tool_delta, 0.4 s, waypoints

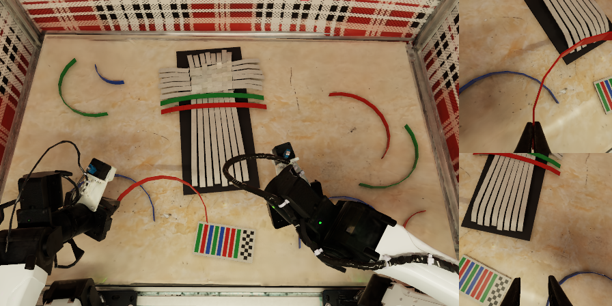R 111 692 222, -19 78 60, 95 -1 32, 30. L -243 744 203, 36 80 49, 88 -13 -45, 1. Camera 859, 1 92 40, 100 -1 0

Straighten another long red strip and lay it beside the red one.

R500500500500500500501 L530541519511507492499
